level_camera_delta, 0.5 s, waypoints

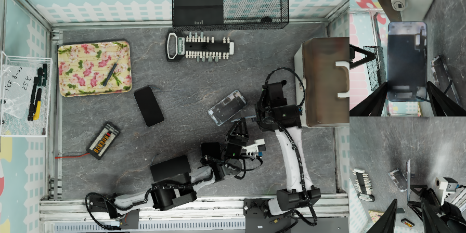R 311 1262 123, -2 99 10, 18 11 -98, 43. L 251 1347 104, 26 1 97, -2 100 -1, 76. Camera 1457, 0 100 9, 100 0 0

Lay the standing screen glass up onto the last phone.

R492542501495500495501 L499499494505499498459
